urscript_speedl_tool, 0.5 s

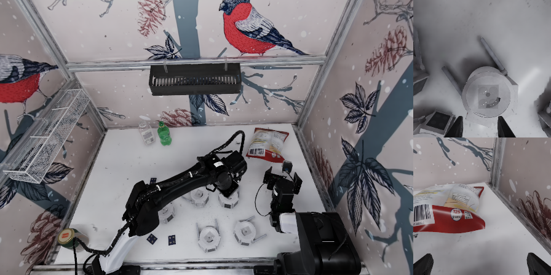R 302 771 457, 35 24 91, 94 -5 -35, 95. L 61 789 394, 20 96 19, 67 1 -75, 35. Camera 895, -2 76 65, 100 3 0

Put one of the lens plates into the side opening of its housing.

speedl(in_tool([0.000, 0.000, 0.000, 0.00, 0.00, 0.00]), a=5) # right
rq_move(0) # right
speedl(in_tool([-0.002, 0.013, 0.029, 0.00, 0.01, -0.01]), a=5) # left
rq_move(162) # left
